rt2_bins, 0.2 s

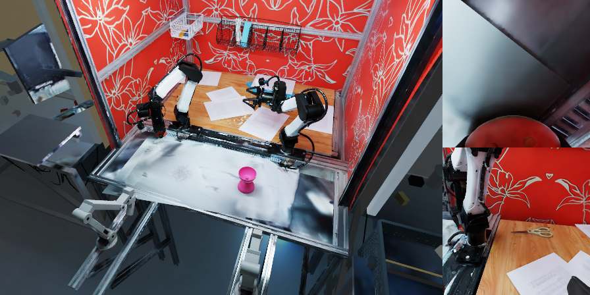R 137 -26 227, -7 100 -1, 100 7 6, 95. L -92 424 15, -1 2 -100, 79 61 1, 64. Camera -1101 -305 1031, 68 24 -69, 33 -95 0

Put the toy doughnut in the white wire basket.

0 105 133 121 122 127 156 0 129 127 137 128 128 128 193
